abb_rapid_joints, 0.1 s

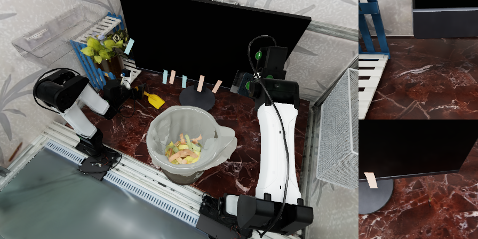R joints 17 76 93 -60 6 11, 338 -220 349, 73 12 -67, 8 -99 -8, 94. L joints -1 88 12 63 -4 0, 365 312 116, 98 6 -21, 5 -100 -2, 94. Camera -172 -191 811, 51 25 -82, 43 -90 0
T_ROB_R: MoveAbsJ [17.3,75.8,92.7,-59.9,5.6,11.4], vmax, fine, tool0;
T_ROB_R: g_MoveTo 93.6;
T_ROB_L: MoveAbsJ [-0.6,87.8,12.1,63.2,-4.2,0.0], vmax, fine, tool0;
T_ROB_L: g_MoveTo 93.6;

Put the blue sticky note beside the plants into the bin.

T_ROB_L: MoveAbsJ [-1.7,78.1,13.3,51.3,-6.3,1.9], vmax, fine, tool0;
T_ROB_L: g_MoveTo 54.3;
